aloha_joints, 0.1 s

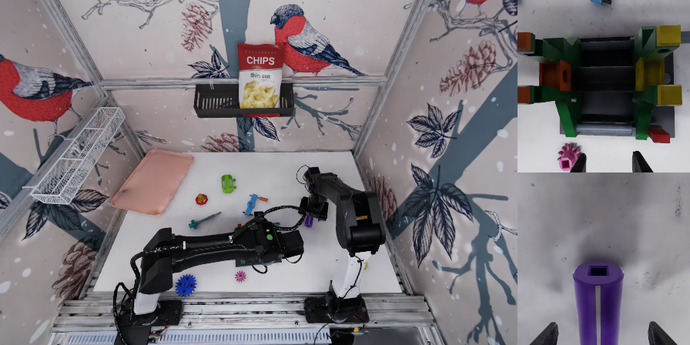R joints 5 109 72 -53 1 24, 334 -273 38, 0 -1 -100, -32 -95 1, 60. L joints -75 117 101 -75 -27 -79, 169 -51 133, 43 13 -89, 8 -99 -10, 33. Camera -127 -58 881, 64 0 -77, -1 -100 -1
[-1.315, 2.035, 1.767, -1.312, -0.465, -1.382, 0.34, 0.095, 1.894, 1.256, -0.927, 0.024, 0.422, 0.62]

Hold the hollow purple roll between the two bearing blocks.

[-1.315, 2.035, 1.767, -1.312, -0.465, -1.382, 0.34, 0.093, 1.910, 1.225, -0.862, 0.014, 0.421, 0.62]
